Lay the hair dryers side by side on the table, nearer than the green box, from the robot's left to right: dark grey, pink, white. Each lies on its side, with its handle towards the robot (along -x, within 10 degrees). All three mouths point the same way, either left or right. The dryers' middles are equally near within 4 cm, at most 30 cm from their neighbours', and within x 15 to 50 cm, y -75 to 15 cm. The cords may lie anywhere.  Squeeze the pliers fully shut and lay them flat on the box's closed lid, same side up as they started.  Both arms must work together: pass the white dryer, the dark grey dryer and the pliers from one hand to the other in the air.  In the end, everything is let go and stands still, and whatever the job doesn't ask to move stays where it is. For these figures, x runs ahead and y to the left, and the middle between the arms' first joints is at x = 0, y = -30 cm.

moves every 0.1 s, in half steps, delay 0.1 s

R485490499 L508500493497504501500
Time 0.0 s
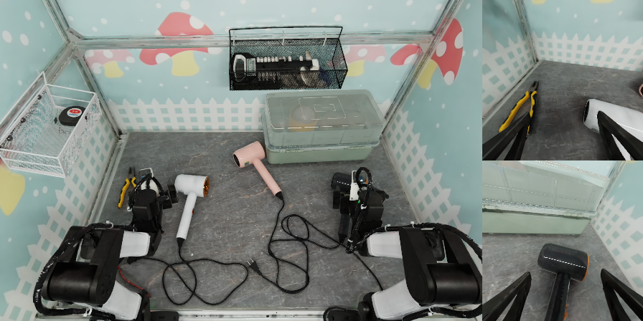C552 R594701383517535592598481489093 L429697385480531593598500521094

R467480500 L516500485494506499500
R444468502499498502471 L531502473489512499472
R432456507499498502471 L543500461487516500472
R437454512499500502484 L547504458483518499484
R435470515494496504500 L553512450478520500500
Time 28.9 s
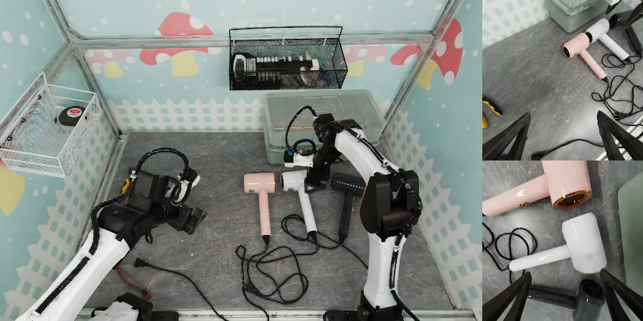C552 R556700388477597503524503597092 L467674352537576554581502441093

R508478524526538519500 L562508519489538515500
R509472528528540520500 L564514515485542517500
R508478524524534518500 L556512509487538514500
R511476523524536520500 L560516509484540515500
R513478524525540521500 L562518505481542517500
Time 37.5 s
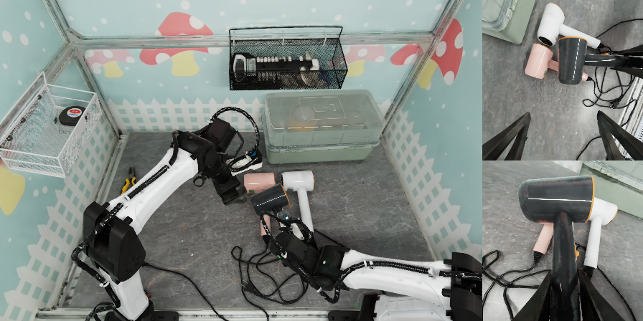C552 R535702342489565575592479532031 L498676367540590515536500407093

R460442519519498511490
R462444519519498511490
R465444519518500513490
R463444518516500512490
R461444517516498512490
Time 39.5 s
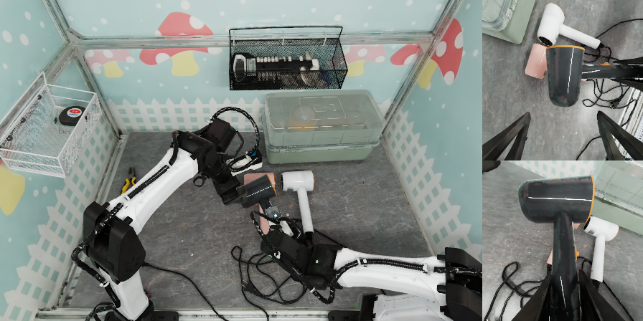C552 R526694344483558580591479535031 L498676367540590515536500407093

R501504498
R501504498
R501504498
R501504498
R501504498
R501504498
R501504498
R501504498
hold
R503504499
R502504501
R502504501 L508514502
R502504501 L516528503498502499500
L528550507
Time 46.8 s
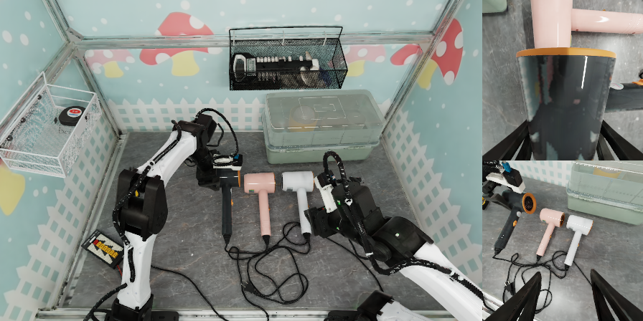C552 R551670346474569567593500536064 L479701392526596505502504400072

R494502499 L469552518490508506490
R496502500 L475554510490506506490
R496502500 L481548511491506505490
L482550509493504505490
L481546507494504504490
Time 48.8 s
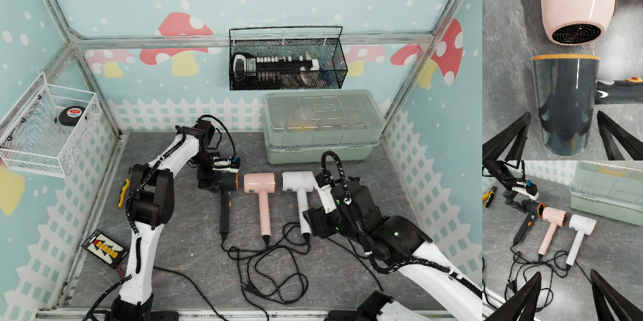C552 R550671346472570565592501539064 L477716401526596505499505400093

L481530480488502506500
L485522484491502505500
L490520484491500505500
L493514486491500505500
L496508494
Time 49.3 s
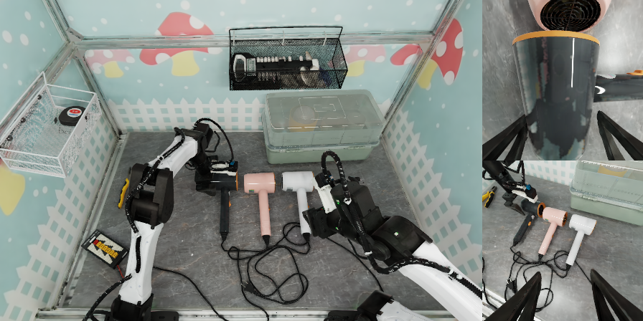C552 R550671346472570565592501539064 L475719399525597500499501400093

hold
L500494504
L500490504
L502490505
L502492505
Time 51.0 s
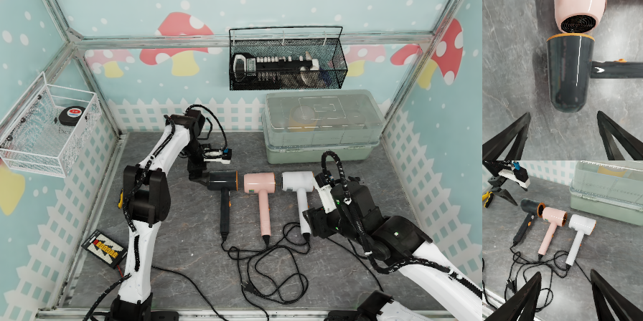C552 R550671346472570565592501539064 L469707401524597502504501400093

L462462482519454483500
L468462502530448479500
L470468517535446479500
L471474519535444479500
L472474522535444477500
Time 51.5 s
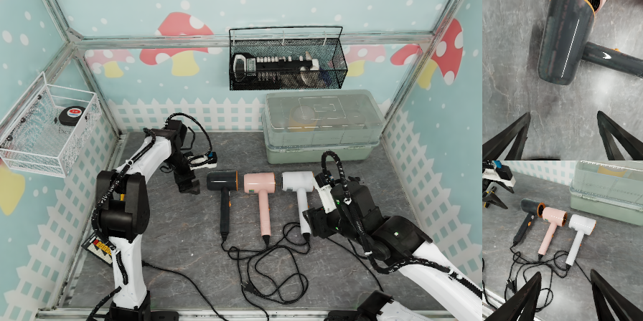C552 R550671346472570565592501539064 L459706392526596512531503405093

L469472523537444478500
L467470522537444478500
L466466524537444478500
L465466523536444480500
L461468521538444481500
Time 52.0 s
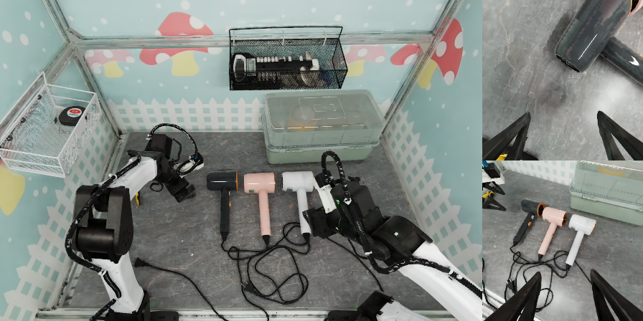C552 R550671346472570565592501539064 L452708389527591532561510421093

L457468520537442482500
L453468520537442482500
L452466521537442482500
L450466521539442483500
L440464518538442485500
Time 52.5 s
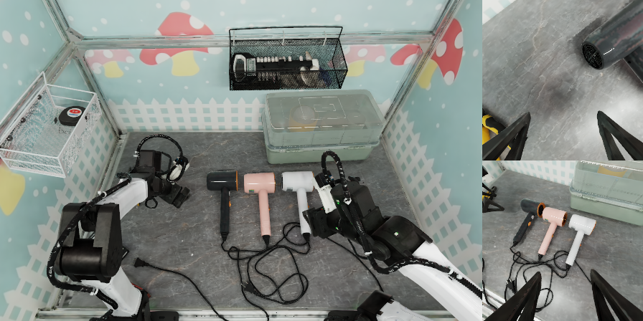C552 R550671346472570565592501539064 L444709387520584550584512447093

L428462516538440485500
L413460516538444485500
L405460512537446487500
L417462511534458490500
L420462510533460491500
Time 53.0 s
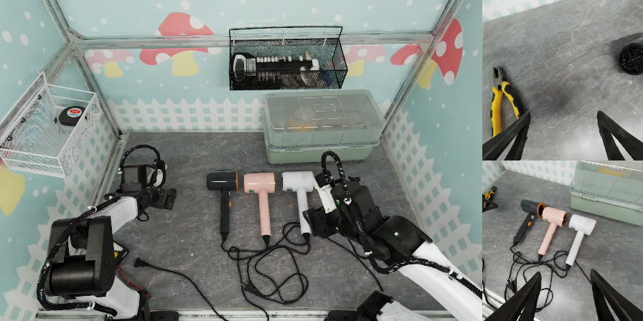C552 R550671346472570565592501539064 L430710384507577563597509479093

L416462509533462491500
L418462505530464492500
L413468505530464492500
L419472508532466493500
L431476509529470494500
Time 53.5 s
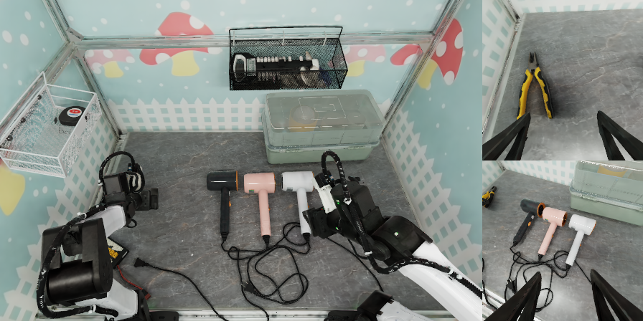C552 R550671346472570565592501539064 L413710383494571570600505503093

L449490518527478495500
L464504525521486497500
L474514523519490498500
L477512520516492499500
L482498518518494500500
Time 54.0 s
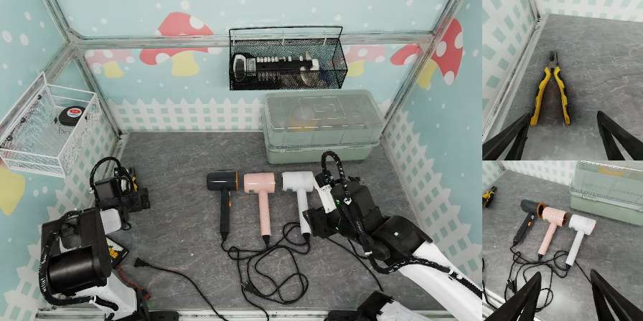C552 R550671346472570565592501539064 L405714384488568573599501515093

L486492520517494501500
L489492519517496501500
L491496518514498502500
L492498516513498502500
L492498516513498502500
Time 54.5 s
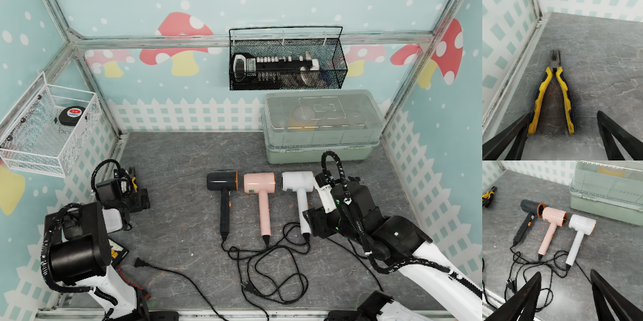C552 R550671346472570566592501539064 L403717386487567574599500517093

L494492517514498502500
L493486514514498502500
L494480513514498502500
L495478511514498502500
L495480511513498502500
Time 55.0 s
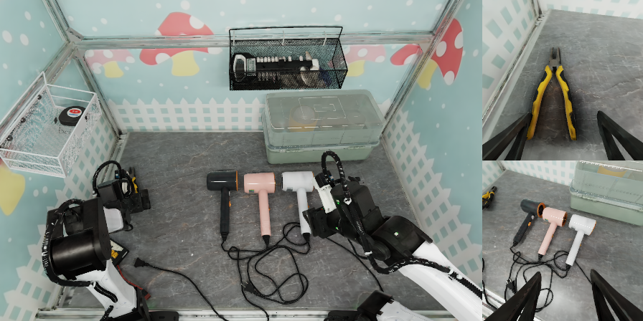C552 R550671346472570566592501539064 L403719386487566574599500517093

L496482509513498502500
L497484507511498501500
L497488505508498502500
L498490504
L498492504
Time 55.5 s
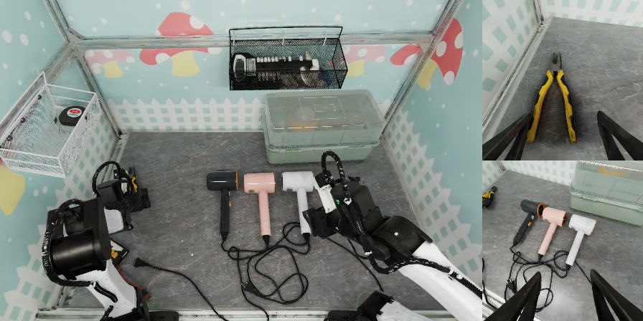C552 R550671346472570566592501539064 L403717387486563577598500518093

hold
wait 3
L493504497
L484506492
L478520490
L478532490
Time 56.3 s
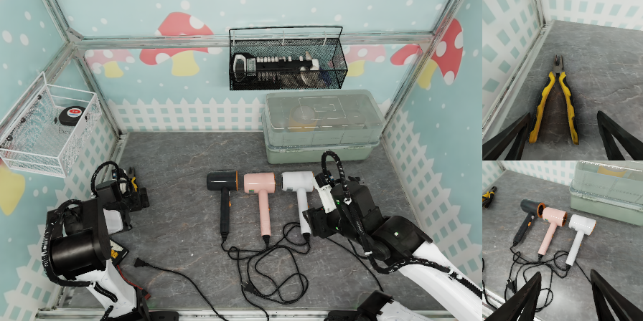C552 R550671346472570566592501539064 L401717387485562577598500520093

L489544495
L499550497
L502544501
L501536503
L500526504
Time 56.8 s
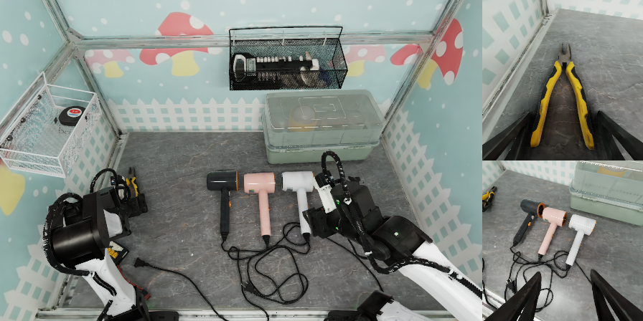C552 R550671346472570566592501539064 L399724386484562577598499521093

L503530499
L503530493494504499500
L505530489492504498500
L506530487490502497460
L506530487490502497460
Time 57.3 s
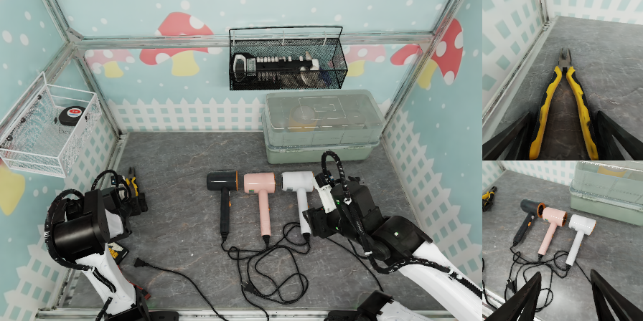C552 R550671346472570566592501539064 L398724388484558579598500520084

L506530487490502497460
L506528487490502497460
L506528487491502496460
L506528487491502496460
L506528487491502496460
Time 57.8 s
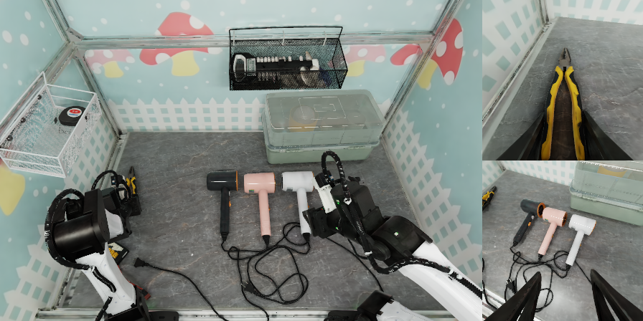C552 R550671346472570566592501539064 L398724388484558580598501519050

L510514485489502495490
L510502483489502495490
L519476478488506497490
L528452474488512497490
R496500503500496500495 L543432470492522498490
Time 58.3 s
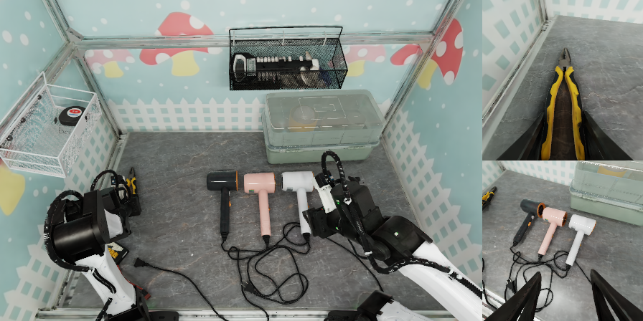C552 R550671346472570566592501539064 L399723386485560578598500519050

R493498505501492503495 L551412476500532500490
R490498506501490503500 L544414492508530502490
R479496512503478504500 L551406500514538502490
R467496518502468505500 L557400501518546504490
R469496514503470504500 L548408507518540504490
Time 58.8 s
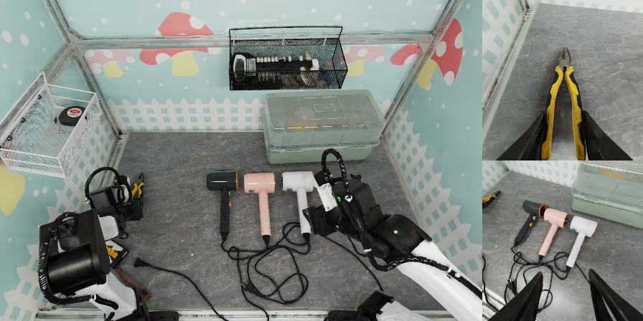C552 R549671348469570565591501542059 L407717378499569573600497504050

R460492519504460506500 L555402511522544506490
R450484521506450510500 L565400513522550504490
R458482518507458508500 L552404521524542505490
R449480518508452511500 L560394527529548505490
R445476518510446511500 L573394528529552505490
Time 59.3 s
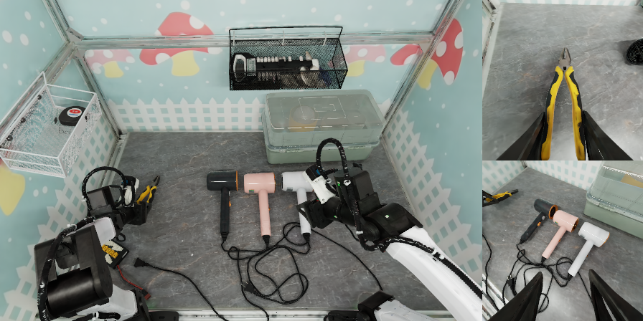C552 R545672353456569557581503559059 L417712373516571569598494483050

R455478516508456511500 L564402528529546505490
R452480517508452511500 L572400526530550503490
R447478513508446511500 L578398522529552500490
R456478512508456511500 L564404524529544500490
R455480512508454511500 L576398521529548499490
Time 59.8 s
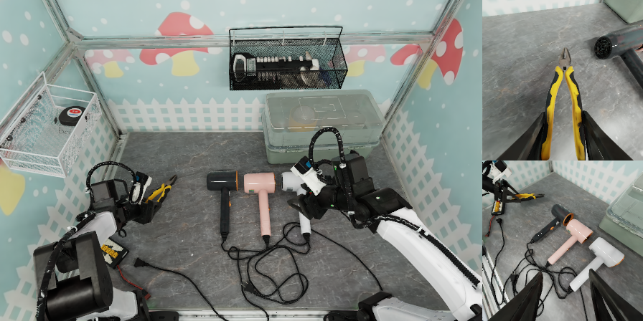C552 R537670358441566546564504577059 L428707372533570563591493460050

R451480510507448512500 L582398515529552499490
R460482510506456510500 L567404517527544500490
R458486509504454511500 L577400515529550496490
R456488503504448511500 L584400509527552495490
R464488501502456510500 L570410511527544495490
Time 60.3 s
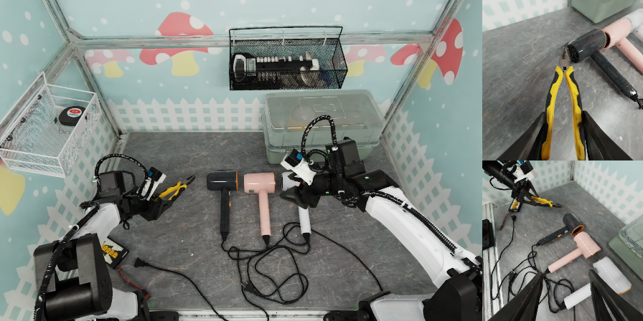C552 R530668363429562533544502590059 L439701372547569555579493440050

R464492501500454509500 L582412506524550492490
R462494495499448511500 L586416501520552492490
R467492495497458510500 L571422505520544492490
R469496494496458509500 L581420501520548490490
R470496488496456509500 L588420493517552488490
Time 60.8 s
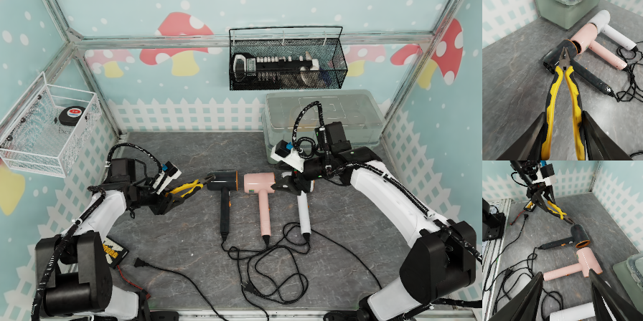C552 R523667369421559517521499598059 L451694371560568543562495421050

R475492488496464509500 L574426498517542488490
R482500482492470507500 L584420496516548485490
R488502474490474506500 L587420489516552485490
R490498480490480506500 L574426493514542485490
R492500479490486506500 L579424489514544485490
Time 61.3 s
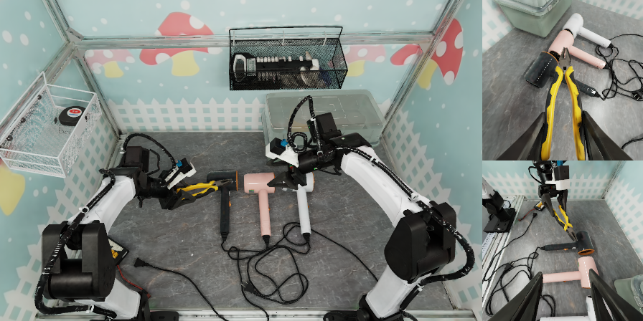C552 R519666371418557505504496600059 L463689371568568527541496409050

R496502476487490505500 L572426484512542484490
R497502479487492505500 L572426488510542483490
R496500480488494506500 L559432488511532481490
R496502480488494507500 L554436484509528482490
R497502483488496506500 L550438484509526482490
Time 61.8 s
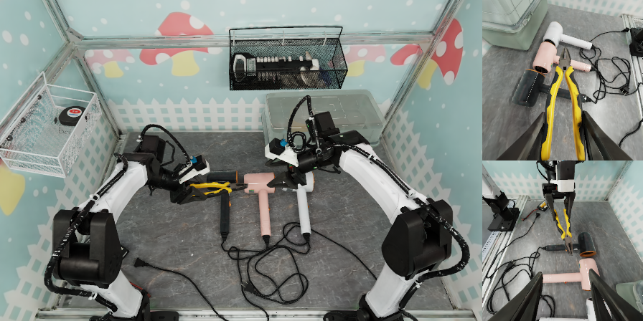C552 R519666370418557502500498600059 L472685369572568513522496403050

R499504488492496503500 L552436489509526482490
R501506494495498502500 L549436490509524480490
R501504498 L543438489509522482490
L538440489507518481490
L538440489507518481490
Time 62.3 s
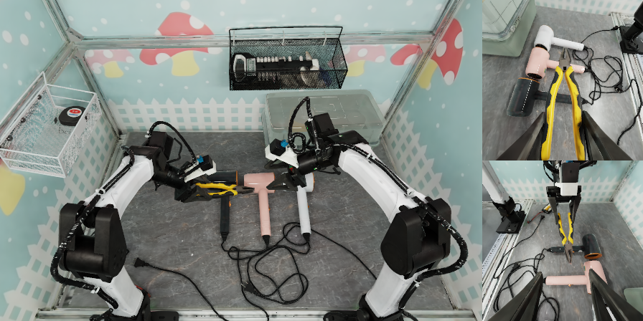C552 R518666368416555497498502600059 L476683369573568506512496401050

L538440489508518479490
L541440489508518479490
L536442489508514479490
L533442491507512481490
L528444491505510480490
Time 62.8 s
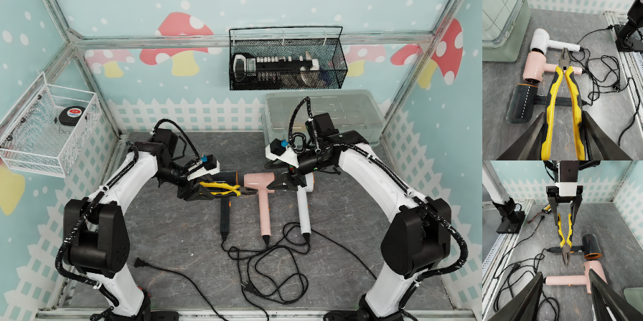C552 R518666368416555498498502600059 L479682368573568502506497400050

L527444495507508481490
L526446492507508481490
L526446492508508479490
L523450493507506481490
L519458493506504483490
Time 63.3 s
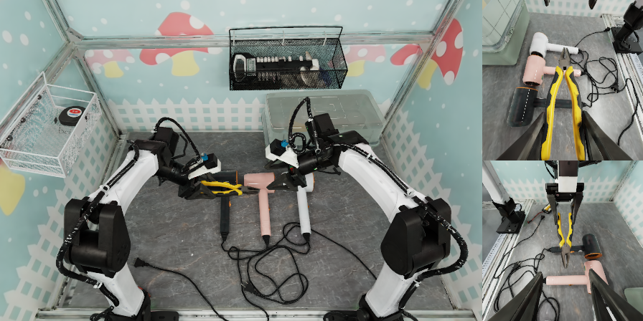C552 R518666368416555497498502600059 L480680368575566501504497400050

L512468494503504488490
L507476495503502493490
L504482497
L502490496
hold
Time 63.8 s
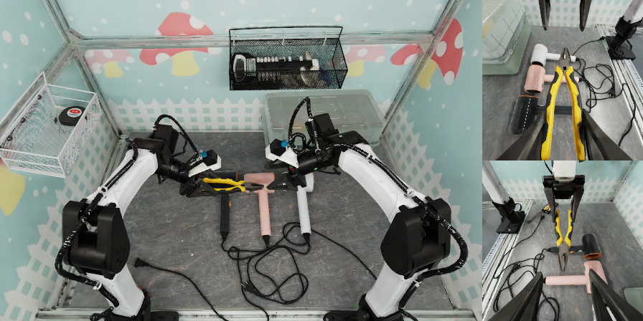C552 R518666368416555498498502600059 L482675368579561501502499400050

L498504499
L497508501
L497508501
L497508501
L497508501
L497508501
L497508501
L498506499
L498506499
L497506501
L498506499
L497506501
R485510499 L497506501
R471518500 L497506501
R449528500 L498506499
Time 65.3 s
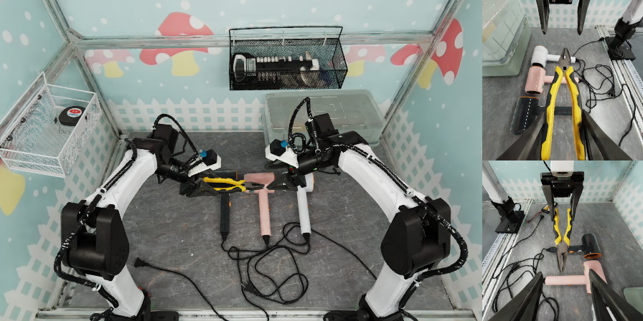C552 R518667369416555498499501600059 L482675367579561501502500400050

R436528500501502503500 L500506500
R432528503 L500506500
R447524508 L499504502
R454514513 L498504499
R461514512
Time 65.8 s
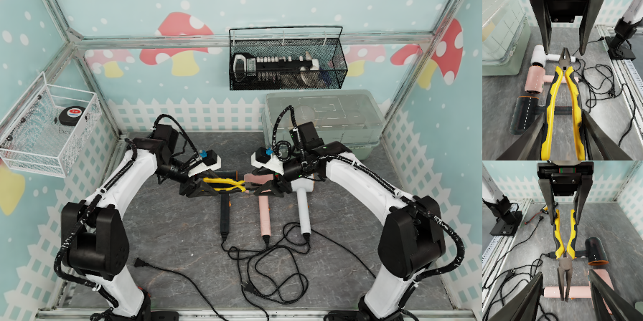C552 R509672367416554498498501600059 L482675367579561501502499400050

R461516508
R466518506
R470516503
R472516502
R477514502
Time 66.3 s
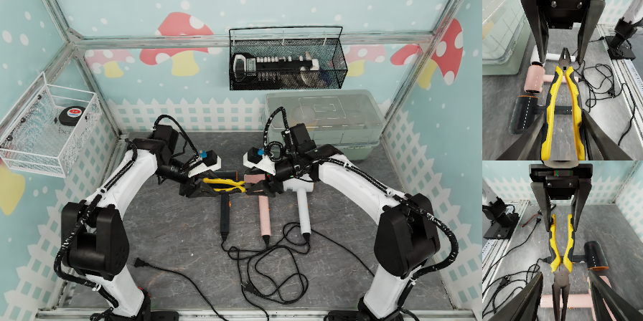C552 R504673368416554500500500600059 L482675367579561501502499400050

R477514502
R477514502
R478512500
R482510500
R486508502
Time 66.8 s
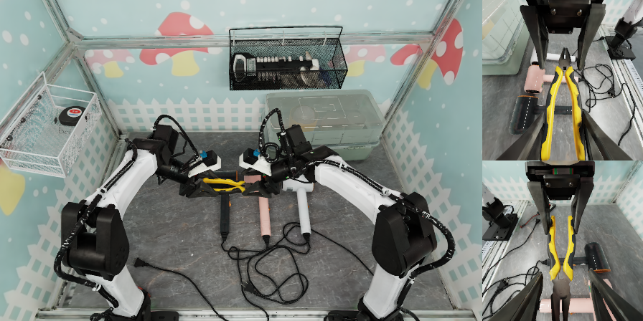C552 R501674368416554500500500600059 L482675367579561501502499400050

R488508503
R488508501
R488508501
R490506502
R493502501
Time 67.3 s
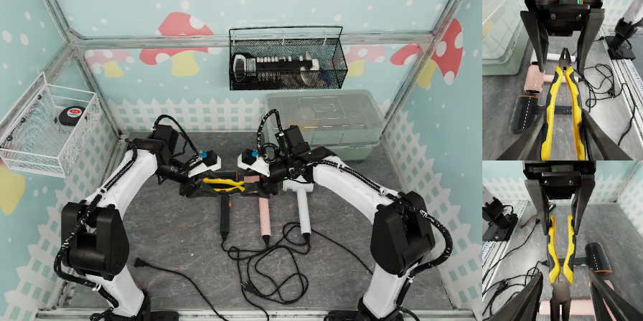C552 R500675368416554499500501600059 L482675367579561501502499400050

R497498501
R499494502
R499494502
R500494500
R500494500
R499494502
R500494500
R500494500
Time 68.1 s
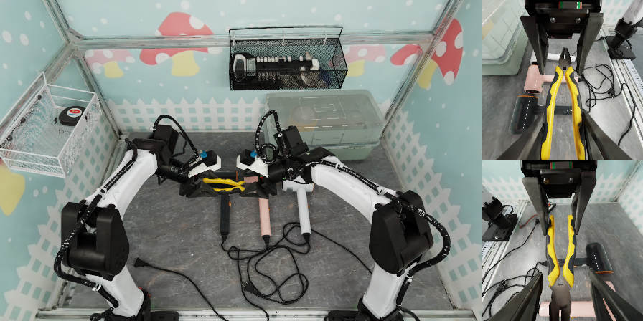C552 R500676369416554499500502600059 L482675367579561501502499400050

hold
hold
R500498500500500500460
R500498500500500500460
R500500500500502500460
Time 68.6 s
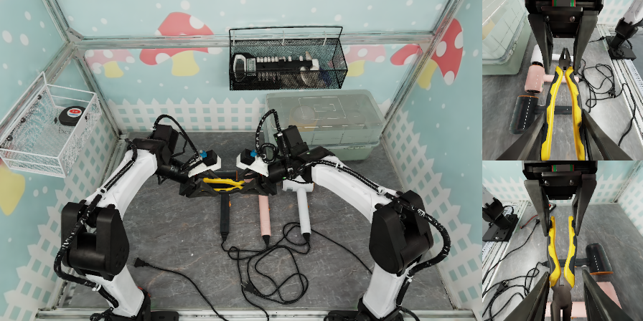C552 R500675368416554499500502600038 L482675368579561502502500400050

R501500503503502499466
R501500503503502499466
R501500503503502499466
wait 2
L501500498498500499527
L501500498498500499527
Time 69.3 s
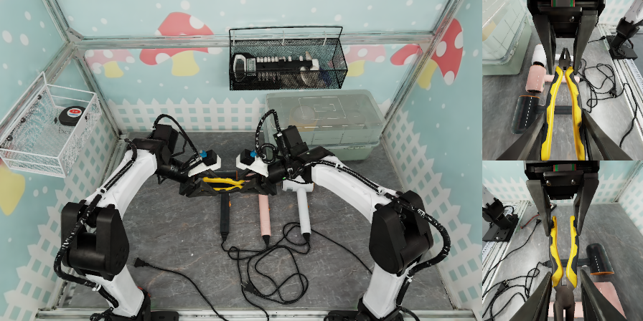C552 R500675368416554499500502600034 L482675368579561502502500400051

L501500498498500499524
R497490496500496504490 L497504501
R495486493501494507490 L496506505
R495484493500494509490 L496506505
R495486493500494509490 L480498504
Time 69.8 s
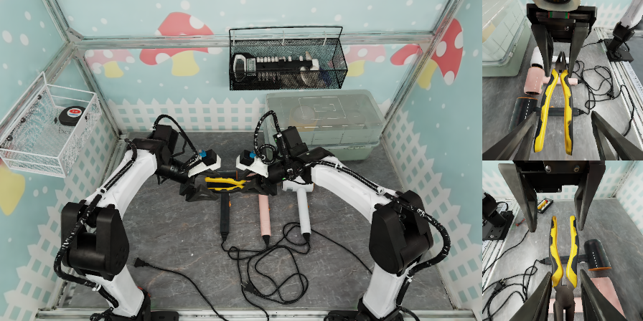C552 R500677369418557502503501600034 L482674367580560500502498400076

R496486494499494506490 L465488503
R510484498500502504490 L442476501503494504500
R524482505499510502490 L422464500503488504500
R526484506499510502490 L433470497503490504500
R548472516500522500490 L442470486504484502500
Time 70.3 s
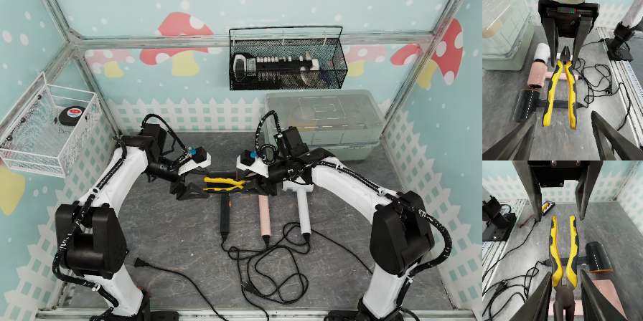C552 R501676369417555501502502600034 L474673368580560503507497400076

R567464527500532500490 L448468479506476501500
R570464529501534498490 L452470479508474502500
R578466537504538497490 L450476485505468503500
R579474542502540496490 L452484493503466504500
R582484541500542496490 L452492495501464503500
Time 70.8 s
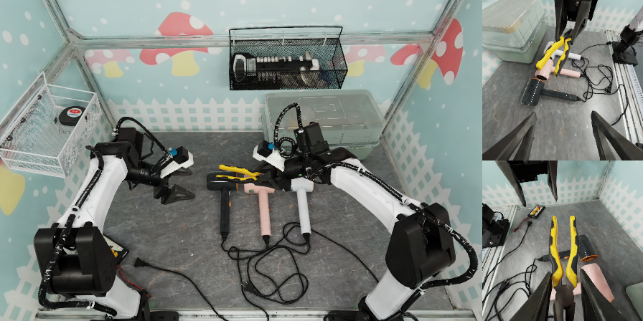C552 R512669372417553514518502598034 L465668364579560516521498402076

R585488549500544496490 L458492500503470504500
R585488554501544494490 L465494503503476504500
R586488557503544495490 L471496506504480506500
R590490558503544495490 L478500505502484505500
R592492557503544495490 L482500505504488506500
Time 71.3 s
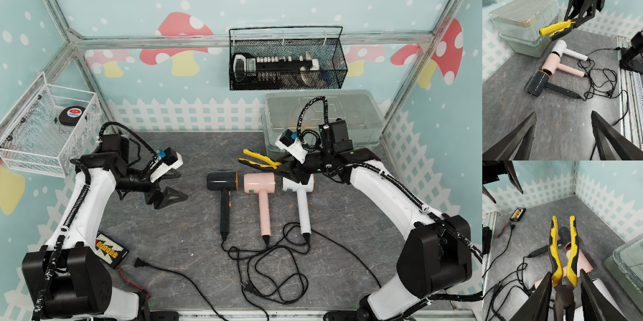C552 R527667380423554532540504591034 L459666362576560526535496406076

R591492559503544495490 L488498507504492506500
R565492544504532495490 L488500507504494506500
R566492543504532495490 L488500507505494504500
R571490545504534495490 L488500507505494504500
R586488552504540495490 L490500506505496504500
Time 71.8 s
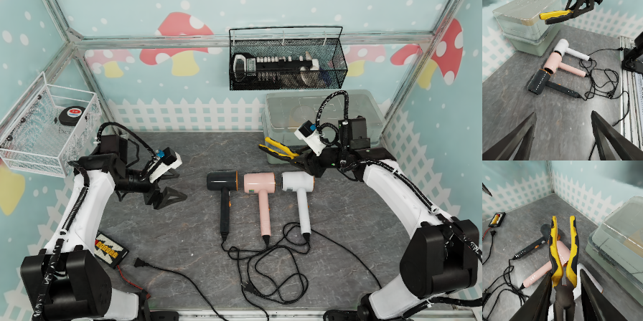C552 R541667388430555546557504582034 L459666362575560528537497407076

R573488546504534495490 L494498504
R572486548506536496490
R575484551506536496490
R589480560507542495490
R573482551507534495490
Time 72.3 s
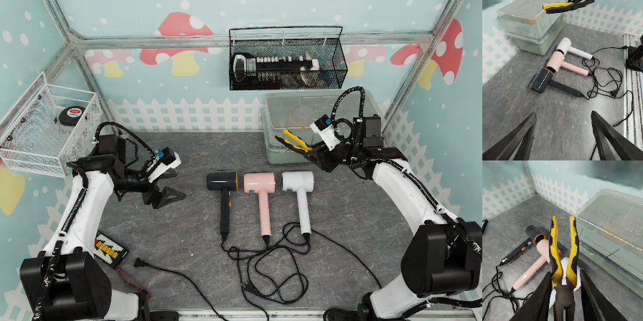C552 R553667394440556557571505570034 L458666363573561530539499408076

R575480556507536495490
R577480561507538495490
R592480571507542495490
R580484560507536495490
R582486561505538494490
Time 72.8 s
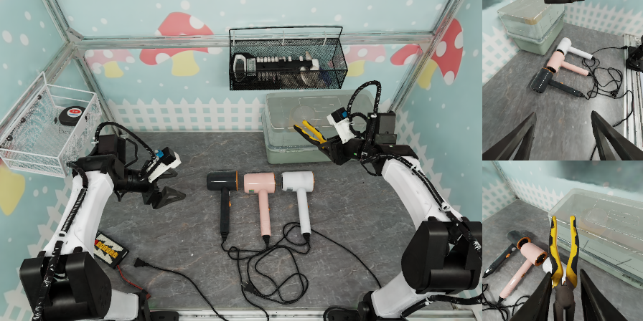C552 R566665401451556567583505556034 L458666363573561530539499408076

R582486559505540494490
R595482570507544495490
R582484557508536493490
R587484559508538493490
R589482560506540492490
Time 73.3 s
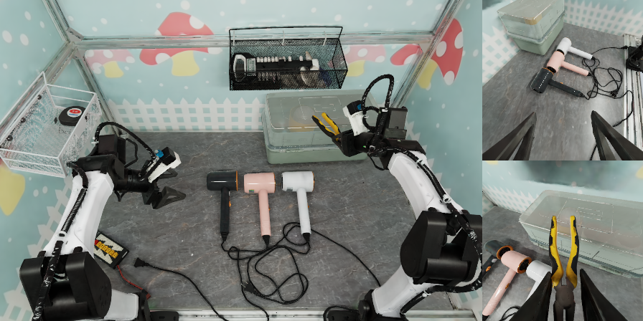C552 R578665407464557574591505541034 L458666363573561530539499408076

R600478570508544493490
R586480557508538493490
R582486561506540492490
R577486570505542494490
R580486583505544494490
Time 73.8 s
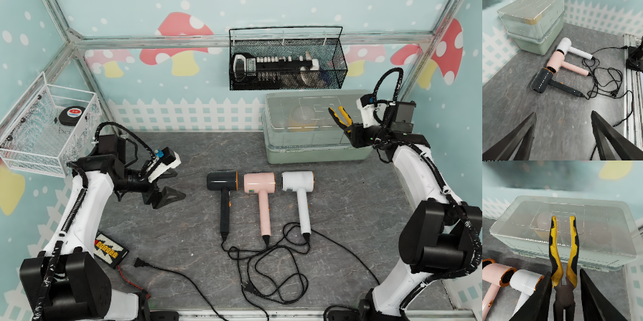C552 R589664416477557579597504525034 L458666363573561530539499408076

R574492591505546494490
R568498595503546493490
R560502597503548493490
R551502573503540493490
R540508570501538494490
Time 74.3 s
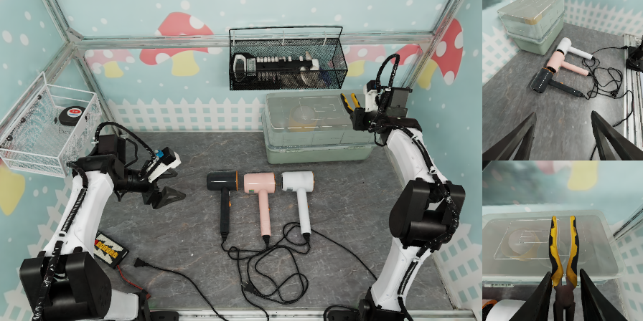C552 R598664432494556582600504505034 L458666363573561530539499408076

R536510568501536494490
R537506575503536493490
R536510555503530493490
R535518539501526494490
R532518531501522494490
